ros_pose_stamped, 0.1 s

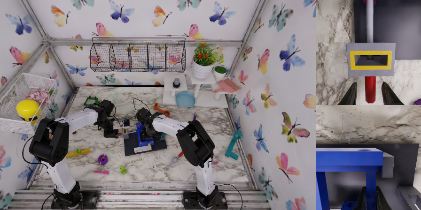R 324 -43 52, 24 6 -97, 19 -98 -1, 12. L 331 162 57, 6 -27 -96, -98 -19 -1, 40. Camera -125 -75 881, 63 -1 -77, 0 -100 1
right_pose: {position: {x: 0.3244, y: -0.0430, z: 0.0516}, orientation: {x: -0.987, y: -0.096, z: -0.125, w: 0.016}}
right_gripper: {position: 0.0121}
left_pose: {position: {x: 0.3308, y: 0.1624, z: 0.0567}, orientation: {x: 0.765, y: -0.629, z: 0.111, w: 0.085}}
left_gripper: {position: 0.0404}

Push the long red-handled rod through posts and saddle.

right_pose: {position: {x: 0.3242, y: -0.0431, z: 0.0514}, orientation: {x: -0.987, y: -0.097, z: -0.125, w: 0.016}}
right_gripper: {position: 0.0000}
left_pose: {position: {x: 0.3310, y: 0.1595, z: 0.0495}, orientation: {x: 0.767, y: -0.627, z: 0.104, w: 0.087}}
left_gripper: {position: 0.0410}
